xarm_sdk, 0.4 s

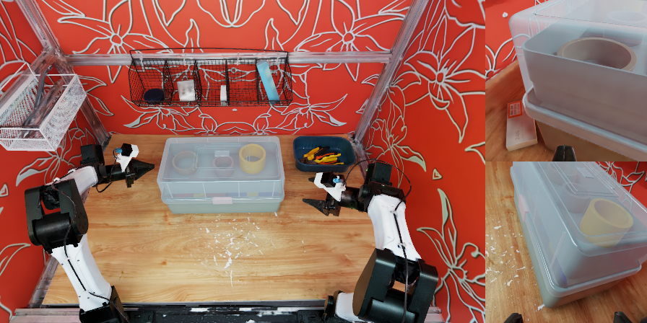R 310 -251 220, 45 82 -34, 88 -36 29, 60. L 465 276 145, 42 -87 -25, -90 -43 -2, 0. Camera -132 -56 877, 64 1 -76, 0 -100 -1
right.set_servo_cartesian([309.5, -250.5, 219.7, 139.5, -63.2, 104.9])
right.set_gripper_position(528)
left.set_servo_cartesian([464.7, 276.0, 144.9, -174.8, -75.3, -69.6])
left.set_gripper_position(0)

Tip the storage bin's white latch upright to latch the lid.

right.set_servo_cartesian([312.1, -267.1, 194.2, 149.6, -61.5, 92.1])
right.set_gripper_position(529)
left.set_servo_cartesian([483.1, 251.8, 147.9, -177.1, -76.7, -67.8])
